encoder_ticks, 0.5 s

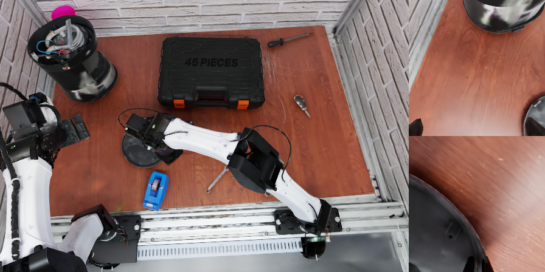R joints 62 139 117 -62 2 111, 234 130 24, 7 7 -100, -75 -66 -10, 7. L joints 21 61 48 -42 1 0, 268 404 164, 53 18 -83, 34 -94 1, 94. Camera -21 19 856, 35 -2 -94, -4 -100 1
2755,3634,3385,1339,2076,3309,7,2292,2747,2598,1565,2061,2049,94

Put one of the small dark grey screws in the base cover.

2754,3625,3400,1310,2073,3307,20,2292,2747,2598,1566,2061,2049,94
